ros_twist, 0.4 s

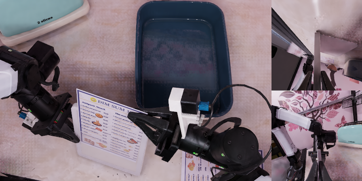R 182 3 253, 19 97 12, 95 -14 -29, 0. L 159 140 94, -32 -64 -70, 94 -15 -29, 14. Camera 8 -28 808, 37 7 -93, 18 -98 0

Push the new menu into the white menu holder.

right_twist: {linear: {x: -0.007, y: 0.001, z: -0.021}, angular: {x: 0.00, y: 0.00, z: 0.00}}
right_gripper: {position: 0.000}
left_twist: {linear: {x: -0.002, y: -0.001, z: 0.000}, angular: {x: 0.00, y: 0.00, z: 0.00}}
left_gripper: {position: 0.000}
